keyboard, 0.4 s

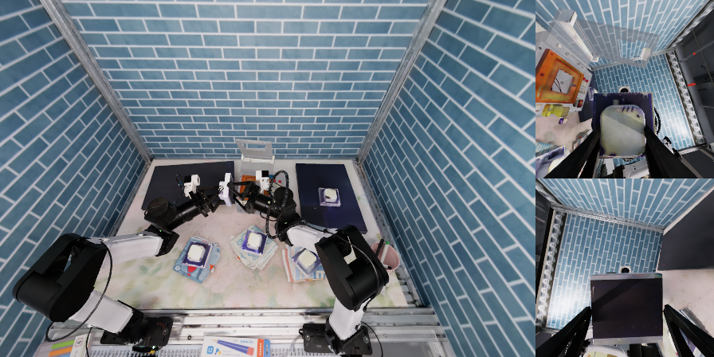R -111 557 407, -92 -7 39, 1 98 22, 93. L -153 559 406, 84 -12 54, 0 -98 -22, 51. Camera 800, 1 77 64, 100 -1 0

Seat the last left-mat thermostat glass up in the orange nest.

R> a4 s2 L> f1 x41
